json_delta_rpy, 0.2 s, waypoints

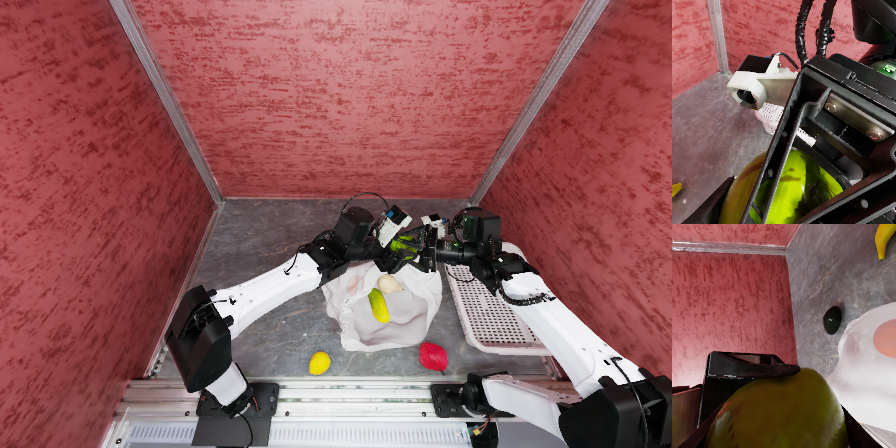R 304 -112 276, 32 89 -32, -10 -30 -95, 64. L 302 -120 281, 29 -90 -34, -91 -36 18, 68. Camera -51 57 799, 63 0 -77, 0 -100 1

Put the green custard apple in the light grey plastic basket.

{"right": {"position": {"x": 0.0, "y": -0.1, "z": -0.1}, "rotation": {"roll": 0.0, "pitch": 0.1, "yaw": 0.0}, "grip": 0.66}, "left": {"grip": 1.00}}
